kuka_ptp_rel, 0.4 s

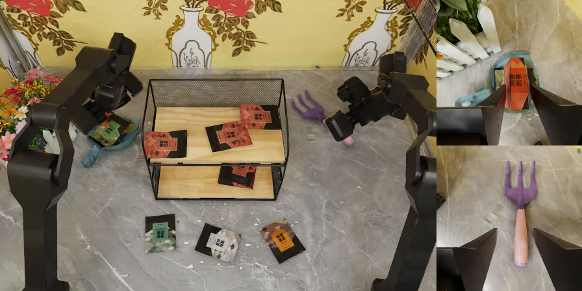R joints -10 125 97 -42 -23 -43, 498 -324 69, 38 33 -87, 61 -79 -3, 50. L joints -10 129 114 -62 -23 -60, 492 283 101, 27 34 -90, 79 -61 0, 29. Camera -108 -2 812, 58 0 -82, 0 -100 1

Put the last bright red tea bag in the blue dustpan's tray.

R: GRIP(49.9)
L: PTP_REL {A1 0.30, A2 1.89, A3 -4.02, A4 4.04, A5 0.05, A6 -2.76}
L: GRIP(68.6)
